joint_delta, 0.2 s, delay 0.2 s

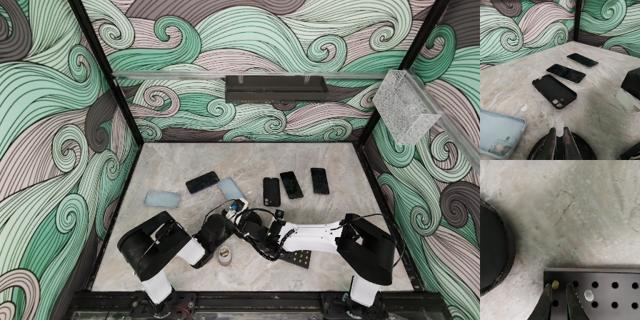R joints 63 104 57 -38 25 80, 209 -58 27, 42 -12 -90, -32 -95 -2, 15. L joints -43 98 18 67 0 0, 287 32 115, 71 -67 -21, -68 -73 -1, 10. Camera -135 62 908, 64 0 -77, 0 -100 0

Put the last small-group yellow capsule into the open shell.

R499491510479496501501 L518498497501508502497
